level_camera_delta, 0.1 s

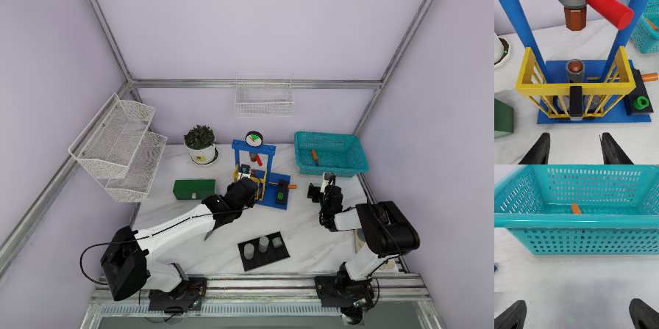R 353 799 522, 14 39 91, 99 -5 -13, 92. L -4 673 430, 20 58 79, 97 0 -24, 44. Camera 869, 0 77 63, 100 0 0

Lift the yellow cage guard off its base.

L502496502502499499499
